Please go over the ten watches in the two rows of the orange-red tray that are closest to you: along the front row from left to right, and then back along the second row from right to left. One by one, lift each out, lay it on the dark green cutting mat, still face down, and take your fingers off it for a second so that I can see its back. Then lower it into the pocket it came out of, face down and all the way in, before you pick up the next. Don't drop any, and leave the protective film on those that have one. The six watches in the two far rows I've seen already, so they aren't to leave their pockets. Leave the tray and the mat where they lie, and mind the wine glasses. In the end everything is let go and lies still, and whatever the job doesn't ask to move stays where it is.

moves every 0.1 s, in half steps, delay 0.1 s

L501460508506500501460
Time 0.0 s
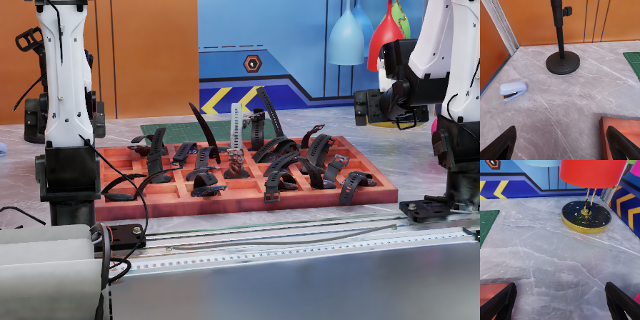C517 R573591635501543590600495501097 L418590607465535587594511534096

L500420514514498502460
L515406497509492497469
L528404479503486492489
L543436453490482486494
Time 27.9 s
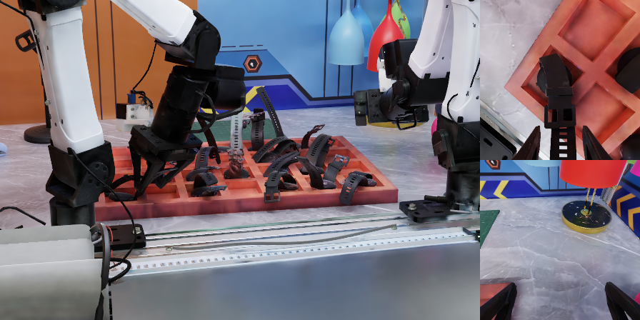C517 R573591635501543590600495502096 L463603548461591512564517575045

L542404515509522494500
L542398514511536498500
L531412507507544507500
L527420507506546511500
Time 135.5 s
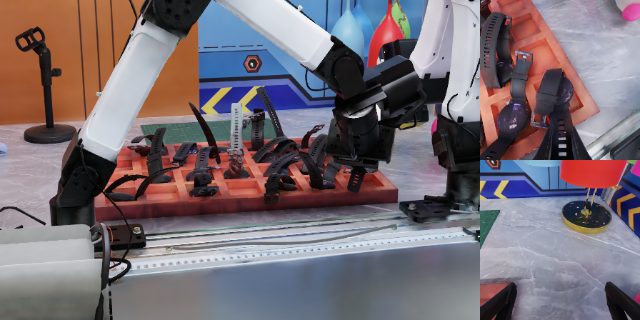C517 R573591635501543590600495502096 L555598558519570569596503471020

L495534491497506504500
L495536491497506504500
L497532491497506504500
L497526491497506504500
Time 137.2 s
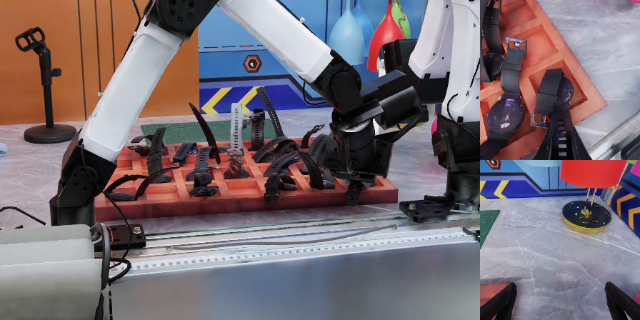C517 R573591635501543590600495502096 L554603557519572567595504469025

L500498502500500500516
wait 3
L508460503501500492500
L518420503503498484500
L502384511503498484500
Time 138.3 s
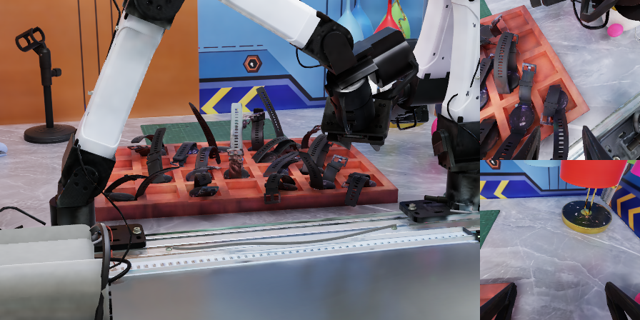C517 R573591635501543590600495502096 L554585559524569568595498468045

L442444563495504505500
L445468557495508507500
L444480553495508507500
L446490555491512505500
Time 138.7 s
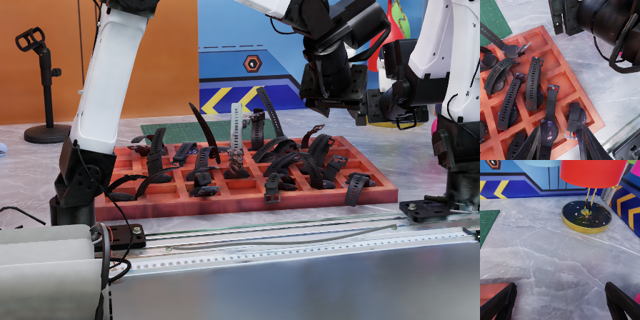C517 R573591635501543590600495502096 L545577571523571567595499469045

L451490558488516500500
L467504551484520497500
L483514538485522495500
L499518520485522495500
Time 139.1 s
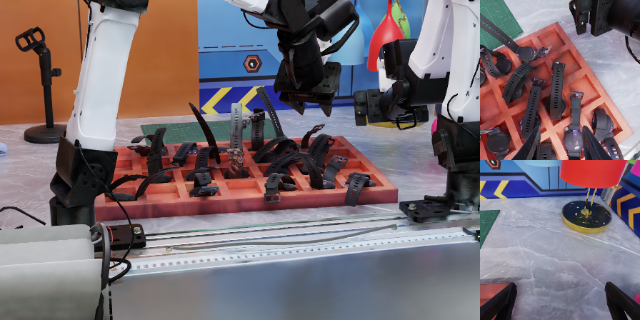C517 R573591635501543590600495502096 L536580581522577560594500466045

L506522509489518496500
L511522508490512496500
L508526510492508497500
L505528509494506499500
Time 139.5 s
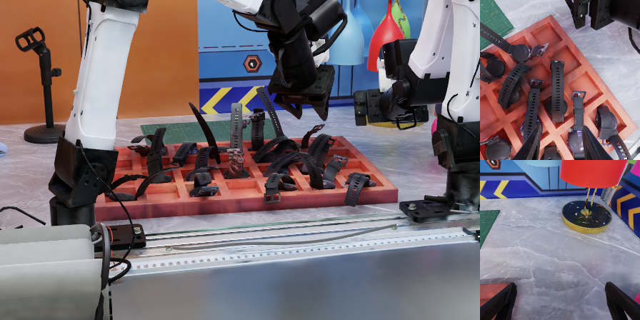C517 R573591635501543590600495502096 L536583582527580554591497459045

L502522511
L502520511
L504520511
L504522513
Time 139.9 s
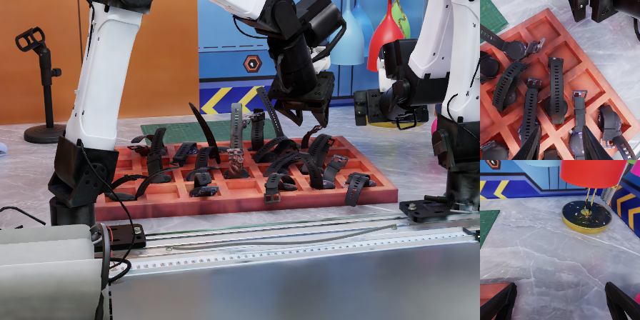C517 R573591635501543590600495502096 L536586583527581552590497457045

L504520511
L504514511
L503508509
L503504509
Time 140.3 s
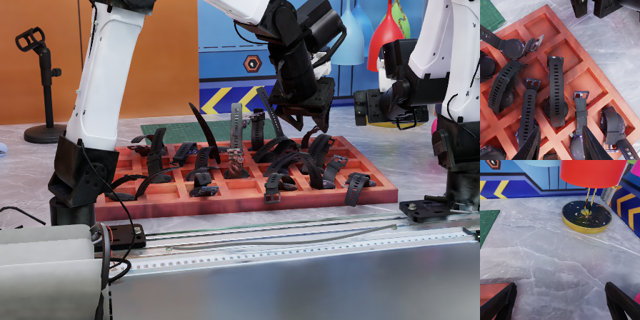C517 R573591635501543590600495502096 L536588583527581552590497457045

L501504508
L501506508
L501506508
L501506506
L499504504
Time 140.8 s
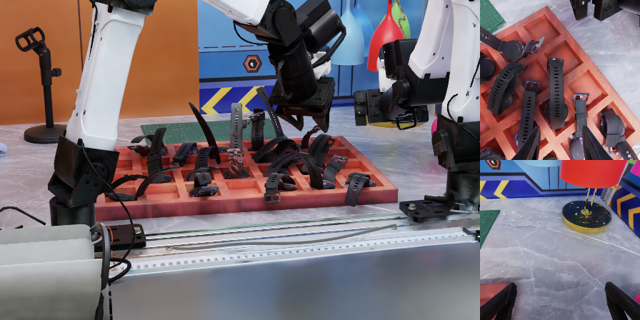C517 R573591635501543590600495502096 L536588584528581552590496457045

hold
hold
hold
hold
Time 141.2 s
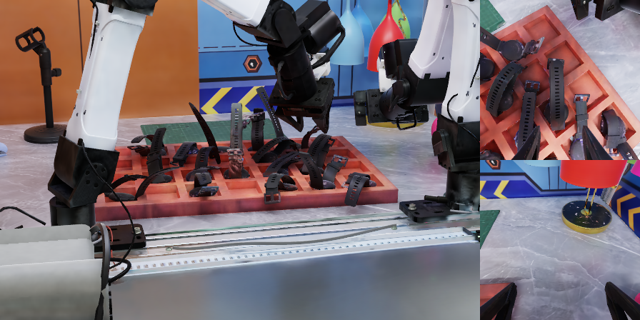C517 R573591635501543590600495502096 L536588584528581552590496457045

L501520508
L503538515
L502540514
L504536513
L508524512
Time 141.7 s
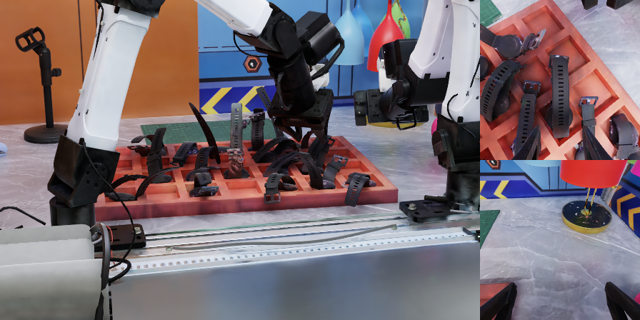C517 R573591635501543590600495502096 L536594586527582551590497457045

L512518512
L508514510
L507514507
L507512507
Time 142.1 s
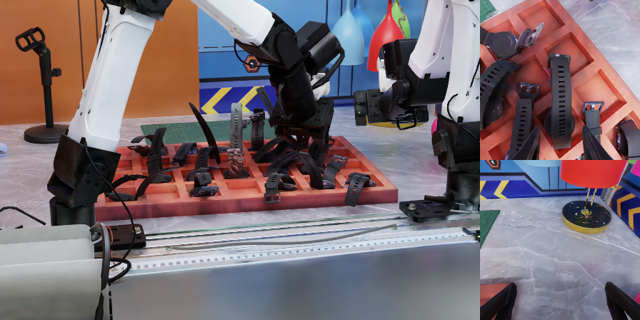C517 R573591635501543590600495502096 L537598587528581551590496457045

L507514507
L503512505
L503514505
L503514505
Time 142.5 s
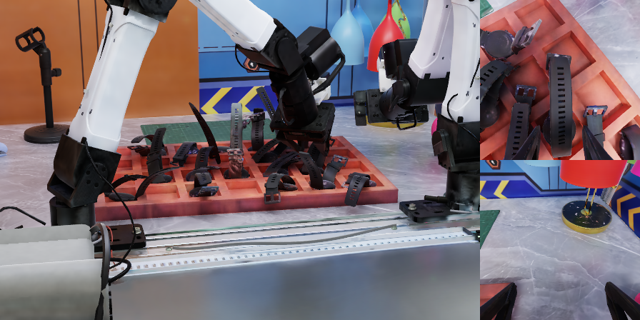C517 R573591635501543590600495502096 L537600588528581551590496457045

L503510505
L502506502
hold
hold
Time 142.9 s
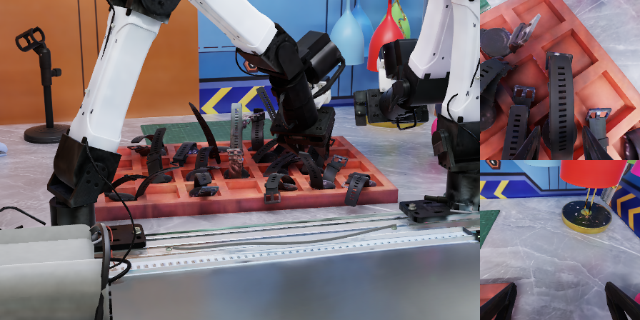C517 R573591635501543590600495502096 L538602588528581551590496457045

hold
hold
L502500500498500500469
L502500502498500500469
L502498502500500500484
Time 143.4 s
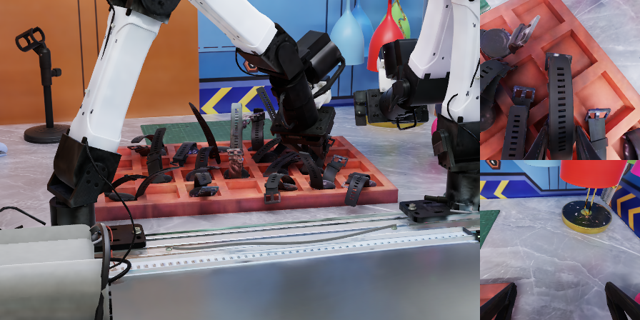C517 R573591635501543590600495502096 L538602588528581551590496457025

hold
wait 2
L509456508505500495506
L518412513510500488500
L511372516510500488500
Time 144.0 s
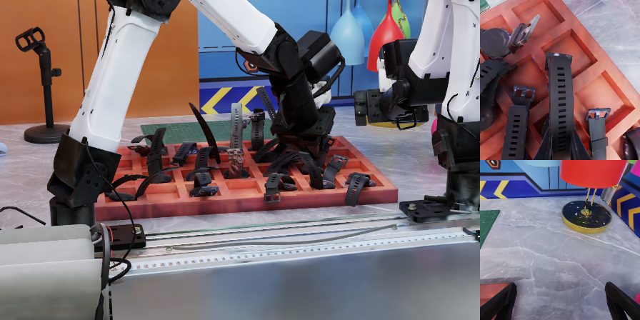C517 R573591635501543590600495502096 L538601588528581551590496457019

L501338516510500488500
L476326530508500489500
L456330545507500493500
L442372553502500498500
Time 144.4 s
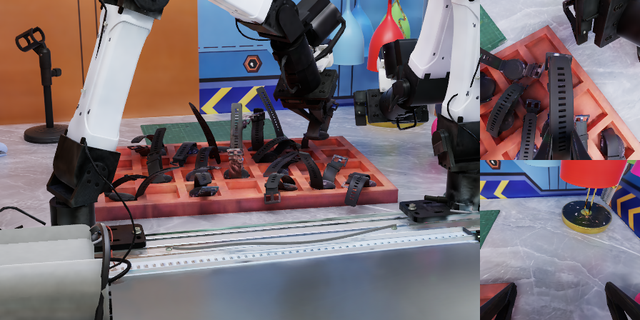C517 R573591635501543590600495502096 L539583594532578554590493457019

L440410550497502506500
L459448523495506507500
L468460523495508507500
L469472529493508507500
